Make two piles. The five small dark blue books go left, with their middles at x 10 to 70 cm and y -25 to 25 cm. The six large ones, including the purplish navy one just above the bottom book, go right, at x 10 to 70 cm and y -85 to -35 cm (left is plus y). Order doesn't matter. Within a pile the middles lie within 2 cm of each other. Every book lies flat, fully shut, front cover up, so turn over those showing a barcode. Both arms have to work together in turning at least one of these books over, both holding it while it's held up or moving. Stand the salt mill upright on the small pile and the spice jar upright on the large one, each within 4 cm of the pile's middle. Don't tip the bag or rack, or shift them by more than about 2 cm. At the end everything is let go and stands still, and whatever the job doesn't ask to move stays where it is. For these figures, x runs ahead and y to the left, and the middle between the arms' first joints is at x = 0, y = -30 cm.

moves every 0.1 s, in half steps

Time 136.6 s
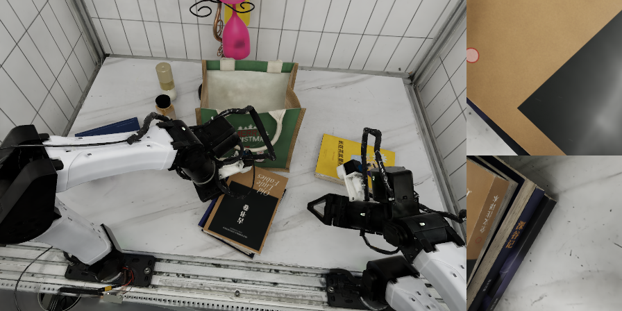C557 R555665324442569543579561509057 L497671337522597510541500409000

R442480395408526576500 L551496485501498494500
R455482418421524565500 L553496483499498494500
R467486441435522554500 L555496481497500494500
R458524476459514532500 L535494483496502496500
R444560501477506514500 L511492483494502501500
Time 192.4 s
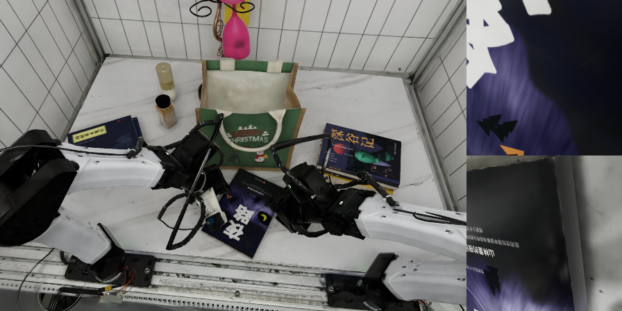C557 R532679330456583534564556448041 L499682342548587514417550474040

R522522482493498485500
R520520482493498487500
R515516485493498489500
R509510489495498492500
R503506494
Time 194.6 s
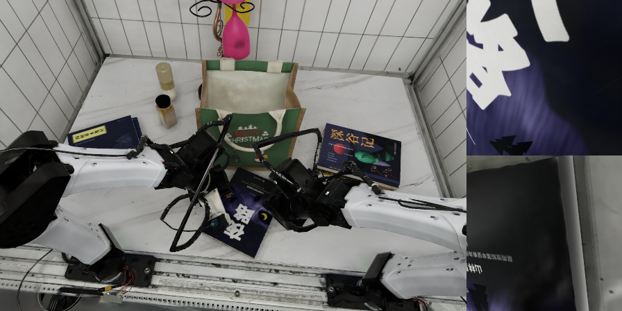C557 R530678330464588531571547448041 L502679339546588513416548474041

R464382525515486539500 L585388490503502466500
R485382515513482535500 L601378483505498463500
R496380504511478533500 L609370480505494463500
R509372491511472533500 L620364475505490463500
R520368482509466533500 L628360475503488464500
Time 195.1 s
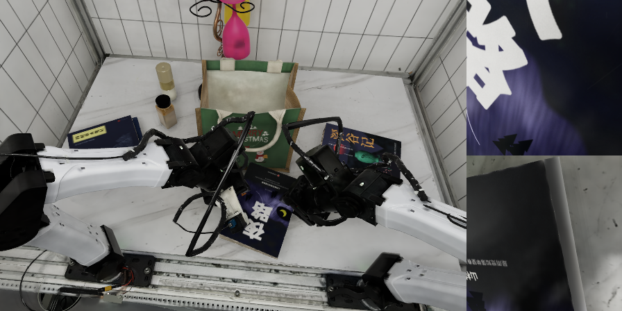C557 R542667328463589529573546449041 L513666335548586515419551472041

R532368479509464533500 L642354473504488459500
R538372477509462533500 L650356473504486457500
R532390479509462533500 L650370475504486457500
R526406482509464533500 L647380479504488457500
R517426486509464535500 L639396488504488457500
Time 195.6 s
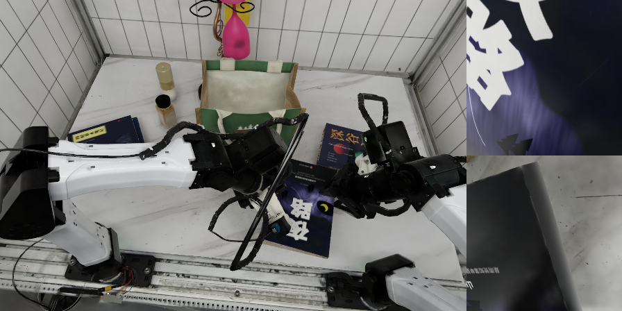C557 R561652326463589526575546452041 L532651329552583521423556469041

R513438489509466535500 L638404494504488455500
R510448495509466537500 L641408500506486451500
R510456501509468537500 L647408507507486447500
R516460517505470538500 L654410518509484447500
R523462528505474538500 L661408528511484447500
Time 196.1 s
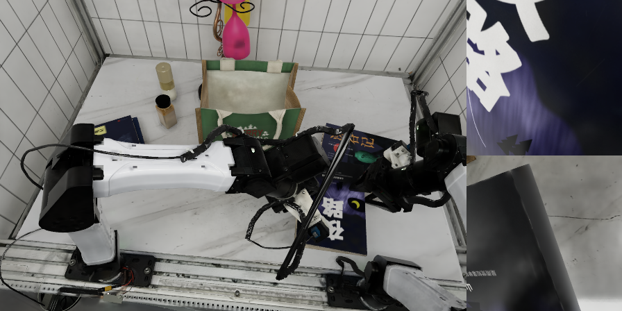C557 R575650327461590522578545455041 L546650327552581525427558465041

R529460550506476540500 L662410560511480447500
R528460564504478540500 L656412587514478449500
R519460579500480542500 L646416602514478451500
R508460586496484543500 L634418611514480453500
R490464587492484543500 L623420618516482454500
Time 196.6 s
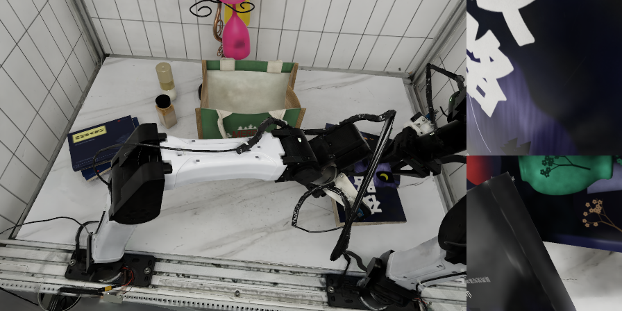C557 R596649348459590515582544464041 L567650341553577535434564460041

R477466584488486541500 L615420620516484458500
R466472573486488541500 L605424615518486458500
R459480564484490542500 L596428610518490458500
R450490545480492542500 L585438597518492458500
R447498533477494540500 L580442591519492460500
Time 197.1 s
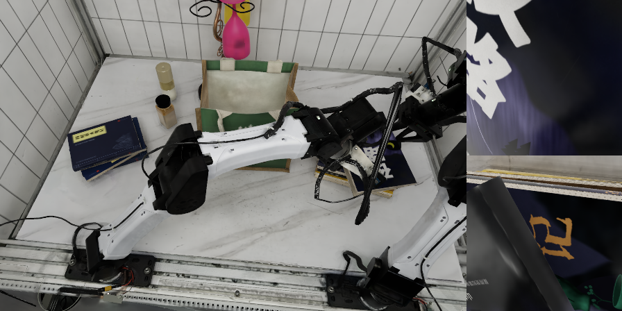C557 R605651369458590512585544471041 L577653359552575542440567456041

R441500517477498540500 L573444578517494460500
R438498505477498540500 L568442568517494462500
R430488486477500540500 L561432551517496462500
R425480473477500540500 L556422539517498462500
R420476463477502540500 L551416532517500460500
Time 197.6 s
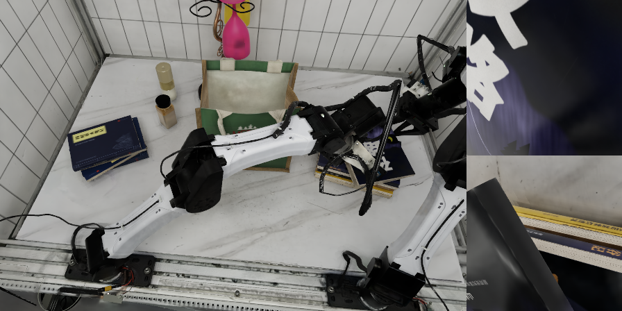C557 R608655377457590511585544473041 L580658366550575544441567455041

R420474463477502538500 L549412530517500460500
R420474463479502538500 L551412530517500460500
R420474463479502538500 L551412530517498460500
R421474465479502538500 L551412530517498460500
R420474463479502538500 L551412530517498460500
R423486465481502538500 L553382531520498450500
R423496467485502535500 L555352531525500440500
R423512465483502536500 L555368531525500440500
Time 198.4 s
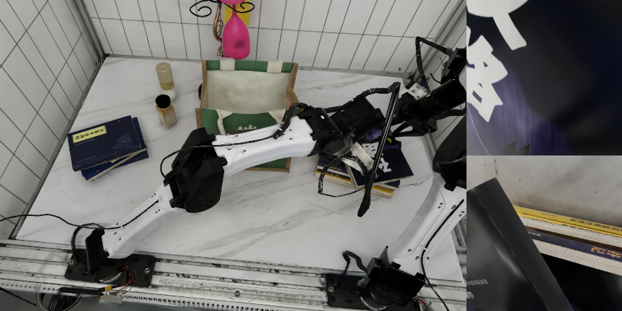C557 R608657376457590509585544472041 L580661366549575544440566455041

R423520465485502535500 L555374533525498440500
R427516470487502535500 L557372531523500442500
R431514474487502533500 L557378531521500446500
R450508484492502527500 L546406518516502458500
R469508495498502520500 L535440507509504471500
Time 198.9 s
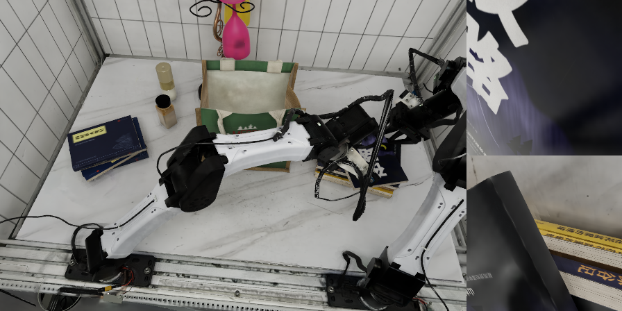C557 R608664376456590509585544472041 L579664365550574545441567455041

R490502505502504518500 L522450496506504475500
R513494515507506513500 L511462483504506482500
R517482515503506514500 L498458476501506488500
R519472512501506514500 L485456469497506494500
R517456509499504512500 L487424469497502490500
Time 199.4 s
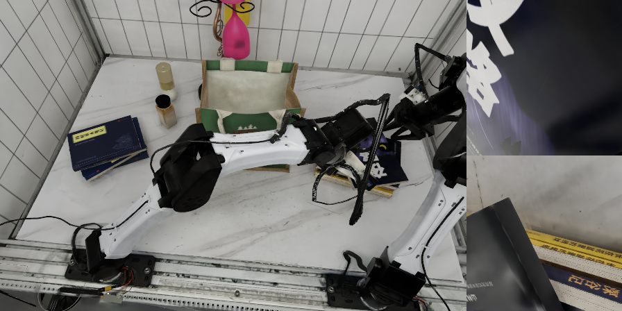C557 R610662378456589511585545473041 L578664363553573544441568456041

R511446507499502512500 L490392475497498484500
R503442494502504504500 L492366497486484457500
R500446478506506497500 L489352515472470434500
R494454454505508492505 L468332529460456413508
R497448446507508485505 L455314540451446400508
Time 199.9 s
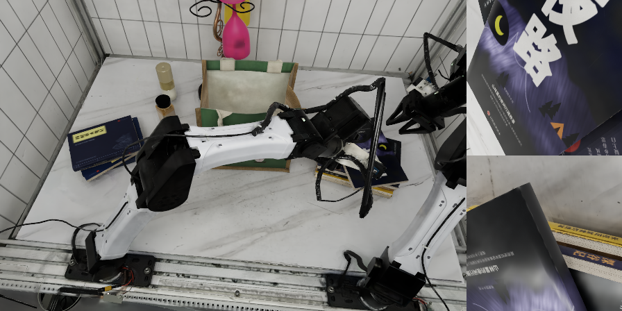C557 R612653376459590512586543474044 L574649359562567540463570440046

R501444444512510481506 L435298554450440392509
R503448446514510477500 L425284557454440386500
R503456442516512476500 L399290565462442387506
R505458443518514474500 L380302573470442388500
R503460446522514474505 L355332587481440399506
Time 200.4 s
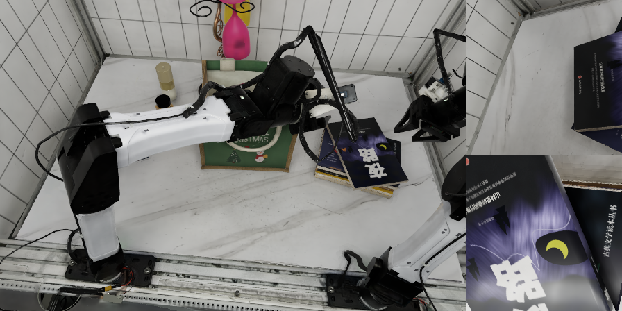C557 R610645365472594518591532474048 L557623369574543551522556420055

R506460449524514472505 L340358595490438411505
R506464451526514472506 L326386596497436420507
R508464453526514472500 L315404593502434428505
R508468455528516473500 L307418583506434431506
R508470459530516473500 L302424576510432433500
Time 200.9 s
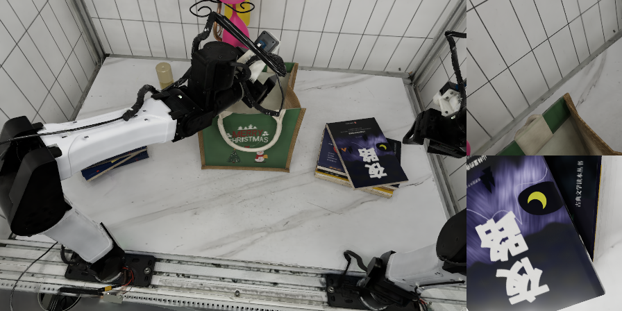C557 R610637352491595531594518472055 L524611386561520577570532436065

R508472459532516473505 L297432562514430432507
R509470463534516473505 L294438552516430432505
R511470465536516473500 L289450539518428434500
R511470469536516473500 L284458531518426434500
R509474471536518475500 L289484517519424440500
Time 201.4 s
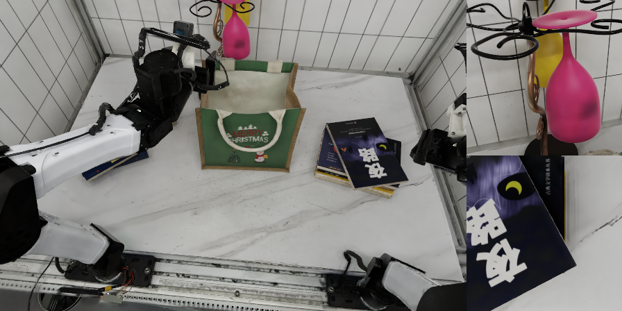C557 R609632339512587548594505467060 L482611398520504598598503479072

R510474473538518475500 L296506508517424446500
R508476475536516477500 L340568502503436464500
R508474477536514479500 L378616501490448477500
R508478481533514483500 L435650490479468490500
R507484483529512485500 L473672484472482498500
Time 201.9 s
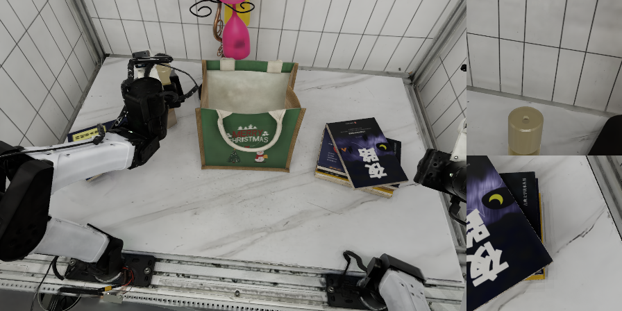C557 R608629330528573562592498461060 L458635398489515598599491513072

R501486488525508490500 L490662473470490505500
R495482490526506494500 L495646468472492506500
R498480500522504496500 L500608472478496506500
R501484508516504499500 L498582478484496505500
R503490514512502501500 L495536490494496503500
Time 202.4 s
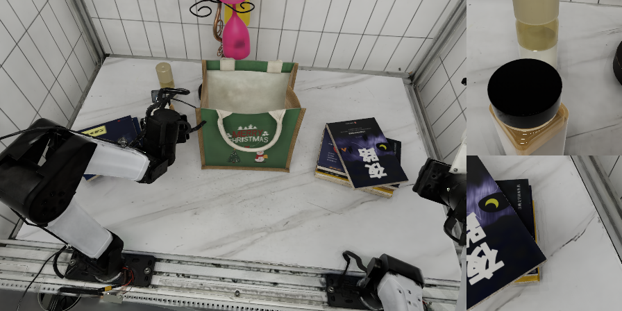C557 R607628326532568566591496459060 L459663392486536592599501514072

R503490514512502501500 L494508497
R503490514512502501500 L492490499506494499500
R503490514512502501500 L490490501508494499500
R503490514510502501500 L490490501508494499500
R503492510508502501500 L490490501508494499500
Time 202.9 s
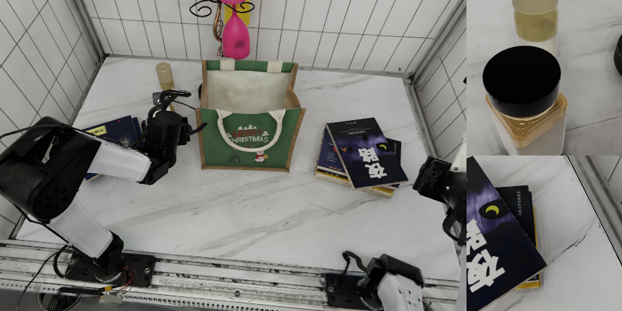C557 R608627327533566567591497458060 L459665392486537592599502514072

R501494506506500501500 L492492499506494499500
R498498502 L494494499
L496496500
hold
hold
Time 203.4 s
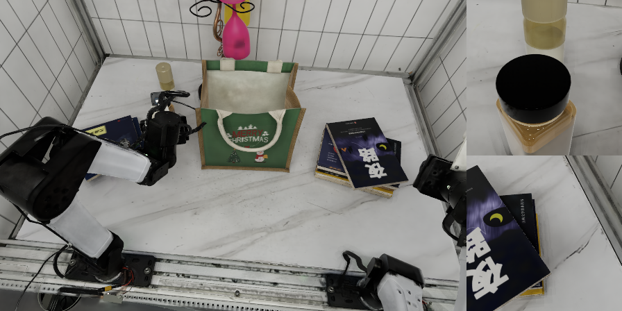C557 R608626328533564569591499458060 L458664392484535592599501517072

hold
hold
L500494526504508498500
L501486552508514495500
L497496577508514497500
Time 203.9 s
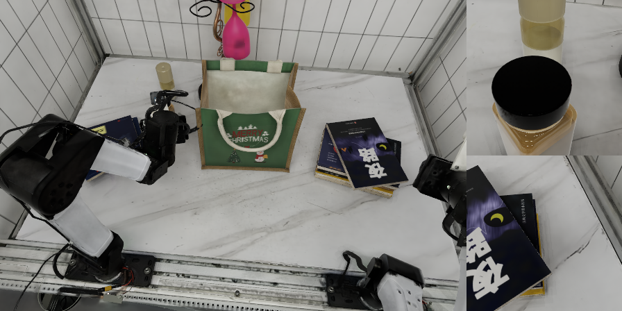C557 R608626328532564569591499458060 L457665393486535593599500515072

L494500593508510497500
L500504586506508499500
L501508574504506500500
L500502550504506502468
L499496536504504502468
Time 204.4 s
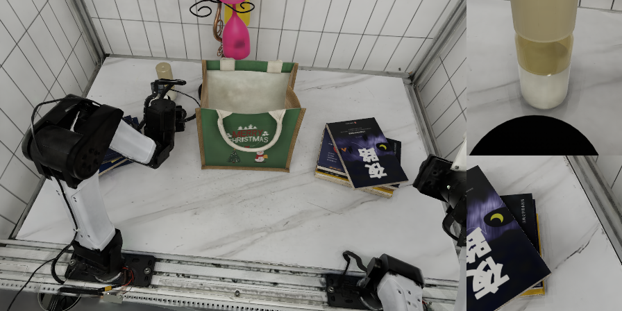C557 R608626328533564569591499458060 L455670407486535593599500515056

L498500518500504502460
L497508510494502503460
L492482481490498505460
L488454451489496507460
L503408468493502507490
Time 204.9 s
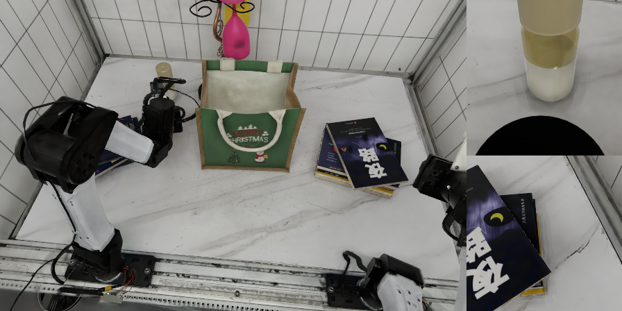C557 R608626328532564569591499458060 L454668404485539591599503515054

L520364498503510506490
L535324527512514503490
L539304529514516505490
L541290510516520505490
L544286494516524503490
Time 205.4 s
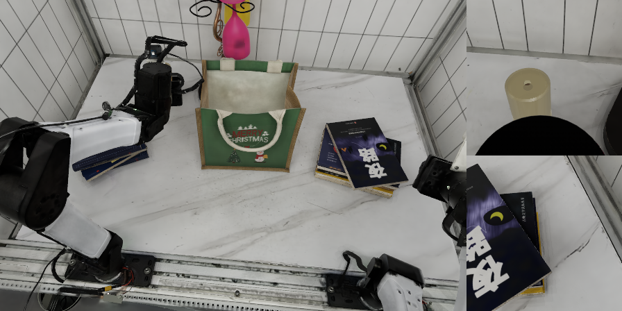C557 R608626328532565569591499458060 L459638407491533594600503509054

L558290477516530503490
L571296466518534500490
L600318455514544499490
L620336449512550499490
L648378451504558500490
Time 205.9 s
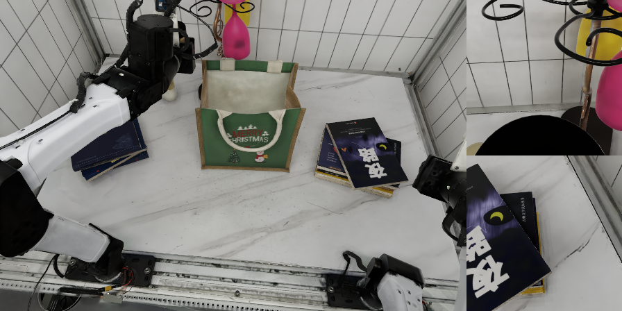C557 R608626328532565569591499458060 L477606402513526596599502486054

L666412451500562500490
L679444456496562500490
L683466460494560503490
L683470458498556500490
L679458456504554496490
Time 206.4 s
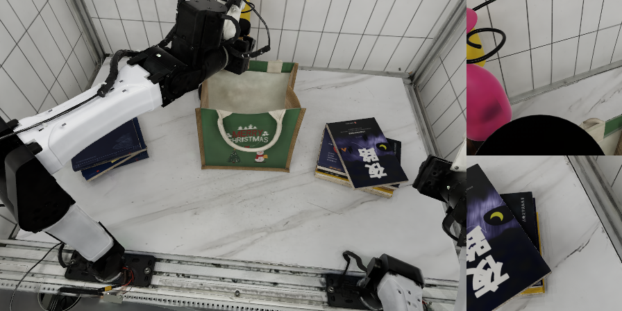C557 R608626328532565569591499458060 L514602394546533583587501451054

L678440452511552487490
L676426452515550483490
L676430450516548480490
L676436450518546478490
L670464451517544482490
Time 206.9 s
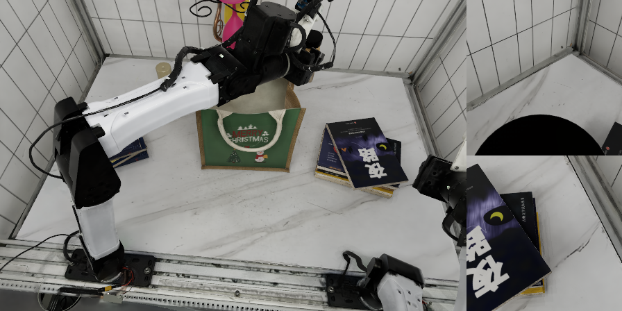C557 R608626328532565569591499458060 L546602386567532567571498430054

L667488453515540485490
L657512454511538489490
L649526455511534489490
L640536451509534489490
L634540450511532489490
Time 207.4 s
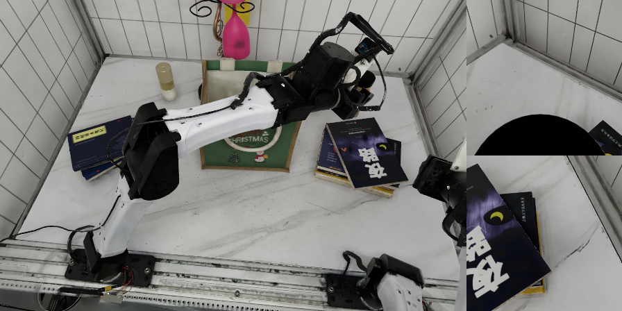C557 R608626328532565569591499458060 L580623376580536548553498415054

L620534451511530487490
L606528454511526487490
L587508462511522483490
L574490471512518479490
L547494484512512479490
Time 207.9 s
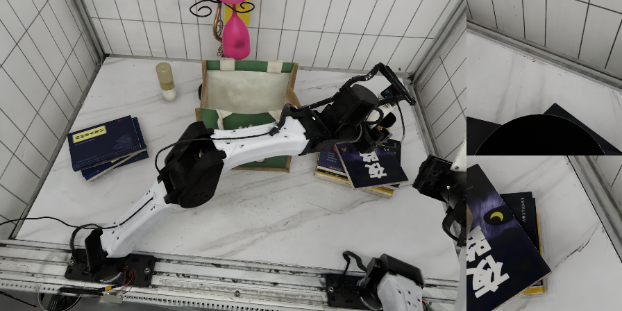C557 R608626328532565569591499458060 L597644368583541538542499409054

L528506494512508481490
L516504501511506483490
L512504501509506485490
L508508501505506492490
L506522499504506498490
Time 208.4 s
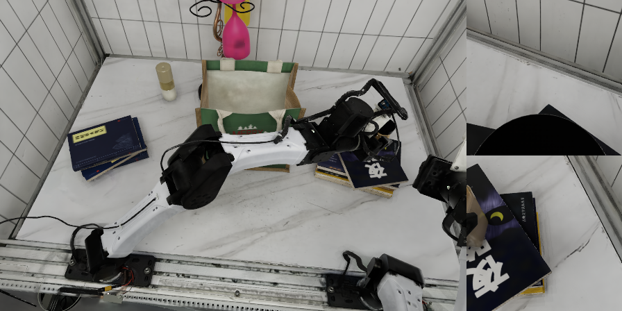C557 R608626328532565569591499458060 L599649367585535538541499409054

L504524498502506502514
L502524498500506502512
L495482494504506496532
L489436491507506489521
L462424479507506487512
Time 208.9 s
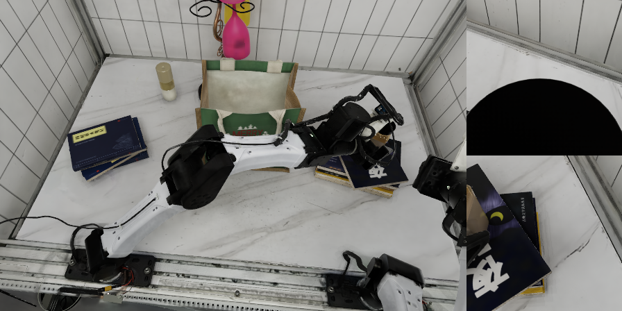C557 R608626328532565569591499458060 L597654367585538537541499409085

L437402469509506485500
L412406464507502489500
L407416466505500492500
L438430481505500492500
L469448495505500492500
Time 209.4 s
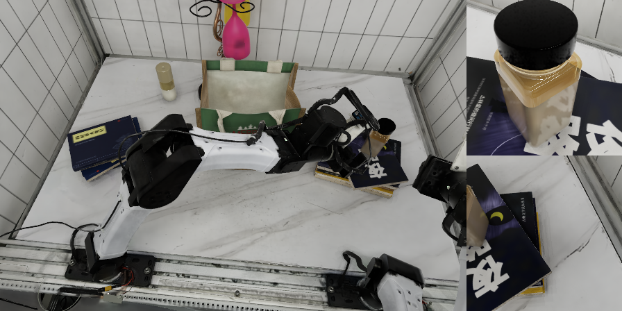C557 R608626328532565569591499458060 L582649359584541537541499409086

L494456505505500492500
L496466504505500493500
L496464504505500493500
L496464504503500494500
L498466502503502494500
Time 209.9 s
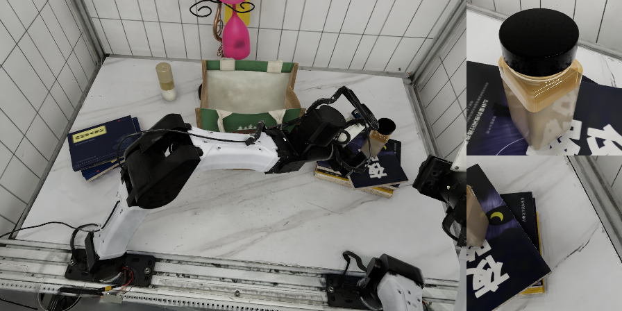C557 R608626328532565569591499458060 L582648360584539538541499409086

L498468500503502494500
L500474500
L500484498
hold
L500506498
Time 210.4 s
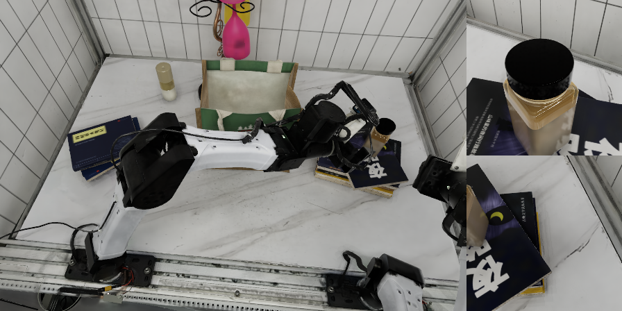C557 R608626328532565569591499458060 L581643360585535538541500409086

L500508498
L500508500
L500506500
L502504500
L500504500
L500504502
L500504502
L500504502
L500504502
L500504502
L500504502
L500504502
hold
L502484480500508502500
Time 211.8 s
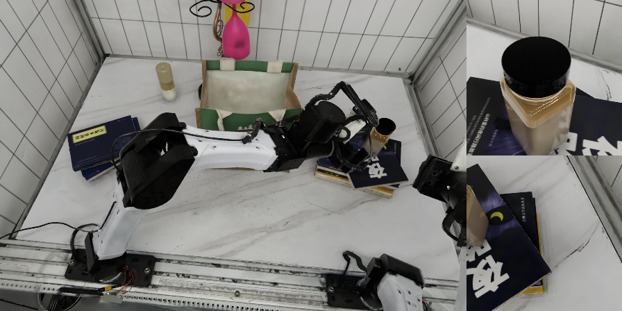C557 R608626328532565569591499458060 L582643359586536537540500408086

L504464459502514502500
L485422467506514495500
L465372485511510489500
L431346512513500485500
L403352533511490487500
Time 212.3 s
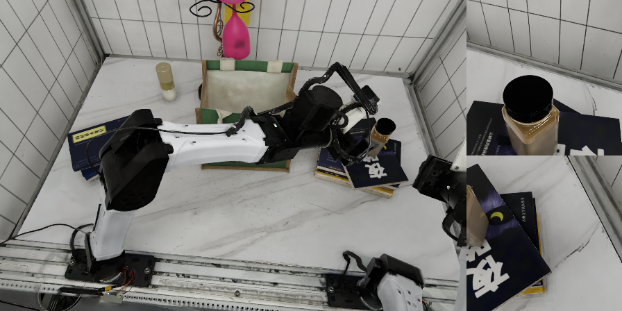C557 R608626328532565569591499458060 L576627357589530535536502407086

L370404570502476496500
L356456593494464505500
L350498596489460509500
L351514590485460511500
L347514582485460509500
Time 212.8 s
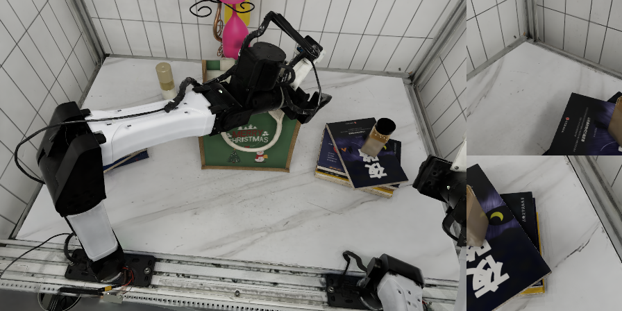C557 R608626328532565569591499458060 L547616377579530554556501417086

L344504578486458505500
L340500572490458501500
L339500568492456499500
L339504564494456497500
L339504562494454497500
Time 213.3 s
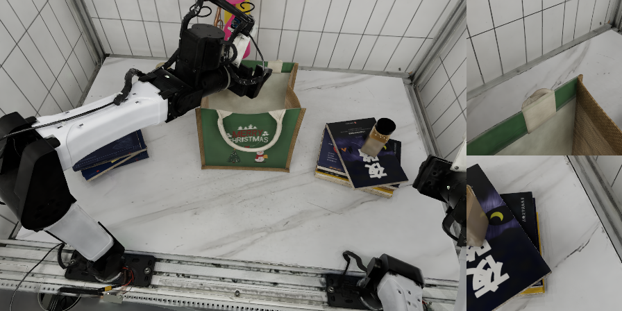C557 R608626328532565569591499458060 L514615393560533573577499436086

L341494564499454494500
L341484568505454490500
L343490566509454491500
L343496566509454491500
L352530569504456498500
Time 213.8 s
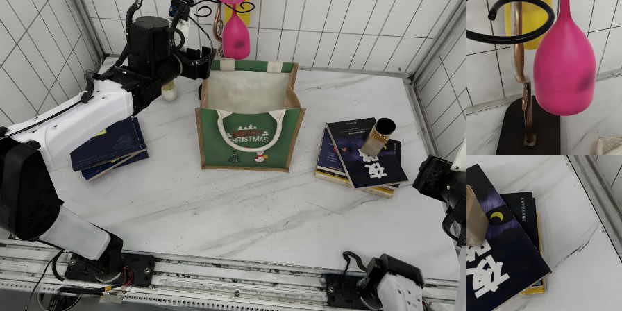C557 R608626328532565569591499458060 L481616407536530588593498463086

L360560575498460500500
L387602566490470503500
L413640562482478506500
L438668546475486508500
L449670537475490508500
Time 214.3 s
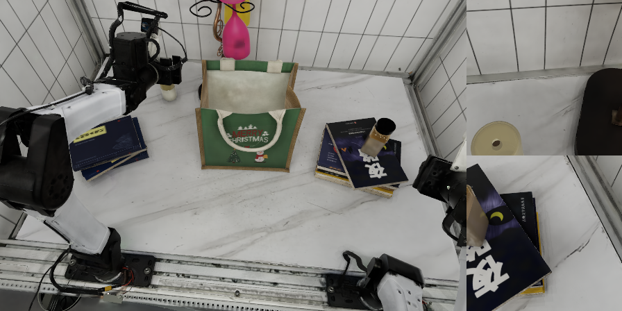C557 R608626328532565569591499458060 L459635418517539591598498482086

L456658524476494506500
L461648515478494506500
L473604508486496503500
L484564505494496503500
L496526504
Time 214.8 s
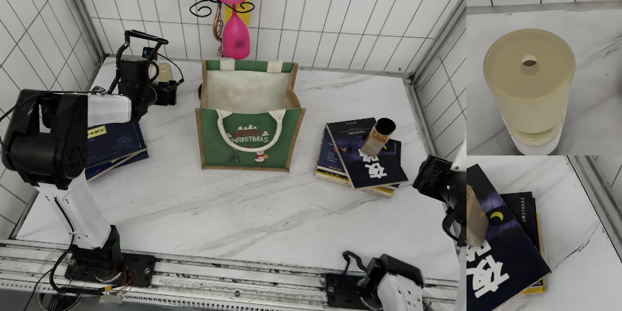C557 R608626328532565569591499458060 L451661420511553584599500487086

L500510504
L500514502
L500518500
L500520498
L500520498
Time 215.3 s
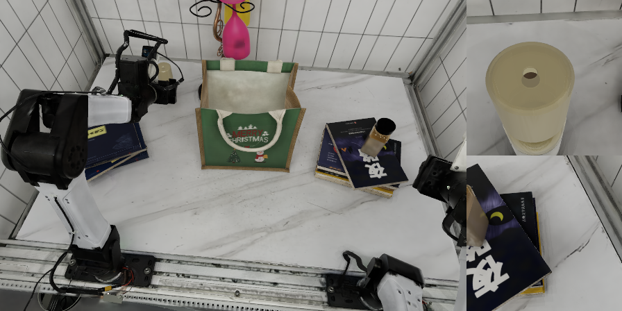C557 R608626328532565569591499458060 L451660421511551586599500487086

L500520498
L500516498
L500508500
hold
hold
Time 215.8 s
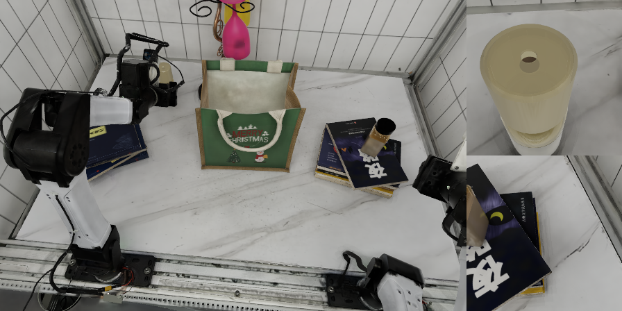C557 R608626328532565569591499458060 L451662421511552585599500487086

hold
L495490529508502499500
L489480557514502499500
L495496581512502499500
L504504590510500497500
L515512579508502497500
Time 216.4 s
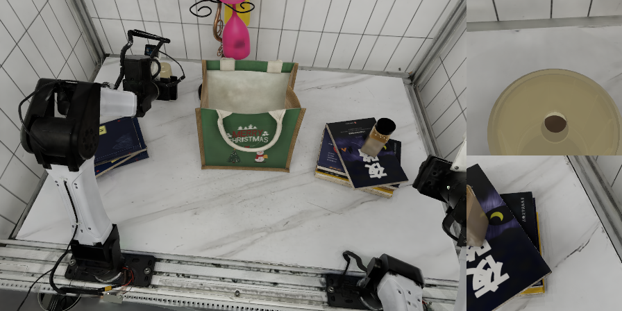C557 R608626328532565569591499458060 L450666431510550586599501488086

L518520565
L512510541502502498460
L509498529504502498460
L505490516502502498460
L505496508500500498460
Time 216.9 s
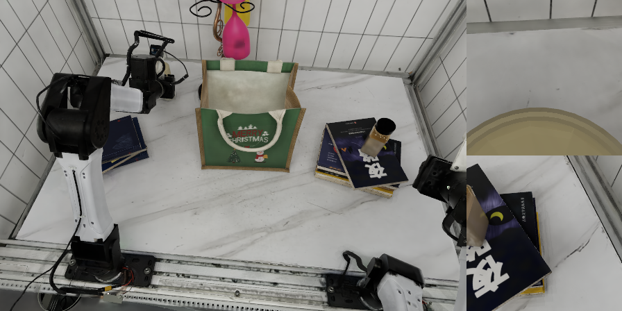C557 R608626328532565569591499458060 L451671437510550586599500488047

L498454480500500498460
L494414452500500498460
L471398426498496498460
L450386416502492498490
L432374412508486495490
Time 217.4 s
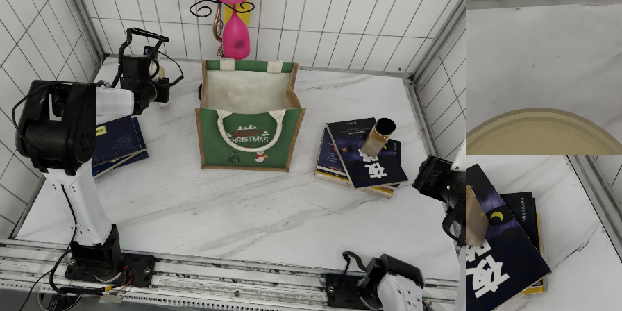C557 R608626328532565569591499458060 L447664425509556583599501489047

L415378401510482495490
L409396382508478497490
L410406371508474497490
L414426365508472497490
L414442363508470497490
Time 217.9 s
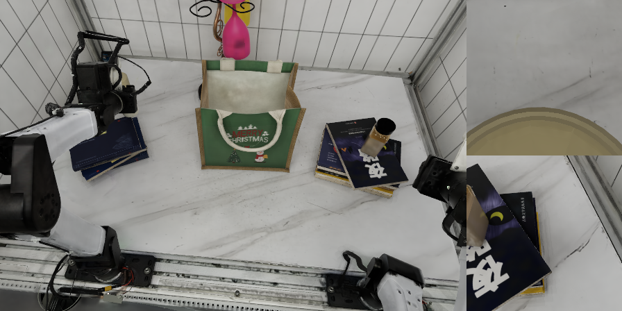C557 R608626328532565569591499458060 L429651400495555583600501505047

L422456372508470499490
L434464385510472499490
L450458412516476499490
L458454431520480500490
L473472470524486500490
